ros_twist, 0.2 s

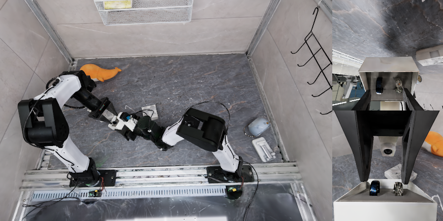R 229 183 82, 41 89 -22, 91 -42 0, 69. L 242 215 120, -31 -59 -74, 89 -45 -1, 45. Camera -122 -36 829, 49 1 -87, -3 -100 -2

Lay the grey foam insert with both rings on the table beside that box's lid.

right_twist: {linear: {x: 0.000, y: 0.000, z: 0.000}, angular: {x: 0.00, y: 0.00, z: 0.00}}
right_gripper: {position: 0.065}
left_twist: {linear: {x: -0.009, y: -0.017, z: -0.023}, angular: {x: -0.01, y: 0.01, z: 0.00}}
left_gripper: {position: 0.046}
